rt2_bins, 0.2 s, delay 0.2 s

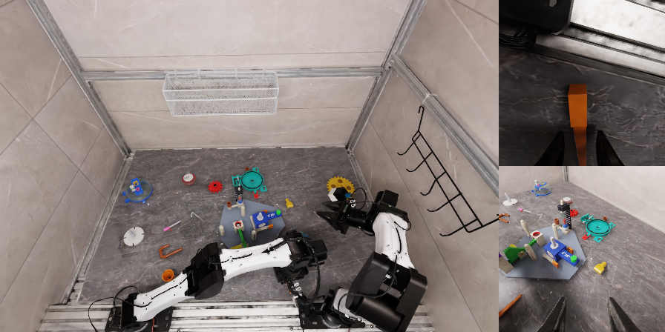R 285 -302 187, 54 73 -42, 80 -59 1, 40. L 116 -176 22, -5 0 -100, -23 97 2, 29. Camera -104 -50 896, 64 0 -77, -2 -100 -1

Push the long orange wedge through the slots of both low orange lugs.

0 128 128 128 128 128 128 145 128 128 128 128 128 128 177
